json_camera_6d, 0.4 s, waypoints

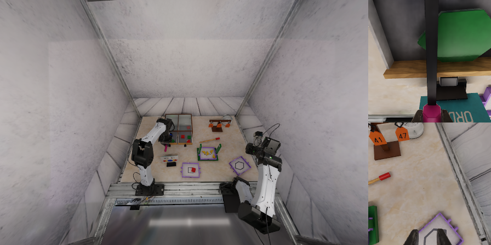R 454 165 712, 19 -6 98, 97 19 -17, 21. L -147 187 856, -2 76 65, 100 5 -2, 16. Camera 902, 0 -65 -76
{"right": {"position": [0.454, 0.165, 0.712], "rotation": [0.170, -0.981, -0.096, 0.967, 0.185, -0.174], "gripper": 0.021}, "left": {"position": [-0.147, 0.187, 0.856], "rotation": [0.054, -0.649, 0.759, 0.998, 0.054, -0.025], "gripper": 0.016}}

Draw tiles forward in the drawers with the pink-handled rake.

{"right": {"position": [0.453, 0.165, 0.715], "rotation": [0.166, -0.981, -0.095, 0.969, 0.180, -0.169], "gripper": 0.021}, "left": {"position": [-0.146, 0.189, 0.844], "rotation": [0.062, -0.649, 0.758, 0.998, 0.057, -0.032], "gripper": 0.000}}
